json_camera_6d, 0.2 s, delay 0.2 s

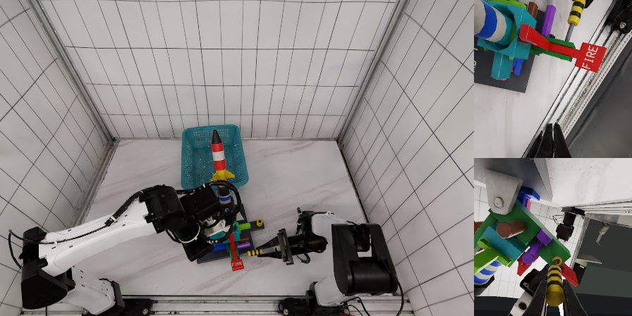R 75 291 757, -97 22 7, 17 89 -42, 15. L -90 258 677, 24 68 69, 48 53 -69, 0. Camera 886, 0 -65 -76
{"right": {"position": [0.075, 0.291, 0.757], "rotation": [0.156, 0.399, 0.903, 0.168, 0.890, -0.423], "gripper": 0.015}, "left": {"position": [-0.090, 0.258, 0.677], "rotation": [0.842, -0.502, 0.200, 0.483, 0.533, -0.695], "gripper": 0.000}}

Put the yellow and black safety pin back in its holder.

{"right": {"position": [0.080, 0.291, 0.754], "rotation": [0.166, 0.401, 0.901, 0.184, 0.885, -0.428], "gripper": 0.000}, "left": {"position": [-0.090, 0.258, 0.677], "rotation": [0.841, -0.503, 0.201, 0.484, 0.532, -0.695], "gripper": 0.000}}
